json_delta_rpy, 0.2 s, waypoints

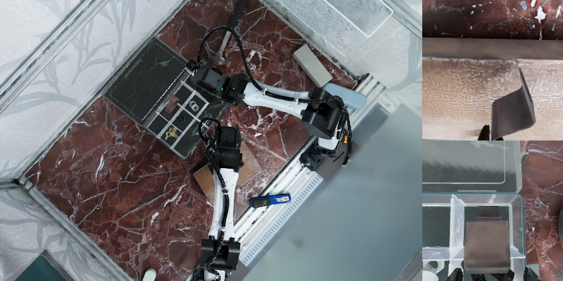R 477 -170 86, 54 1 -84, 6 -100 2, 48. L 216 1 90, -13 6 -99, -23 -97 -3, 2. Camera 265 17 1157, 5 -5 -100, -74 -67 0

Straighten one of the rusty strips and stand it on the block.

{"right": {"position": {"x": 10.1, "y": 3.9, "z": 0.5}, "rotation": {"roll": 1.1, "pitch": -1.4, "yaw": 0.5}}, "left": {"position": {"x": -1.9, "y": -1.5, "z": -14.9}, "rotation": {"roll": -1.3, "pitch": -0.5, "yaw": 0.1}, "grip": 0.00}}
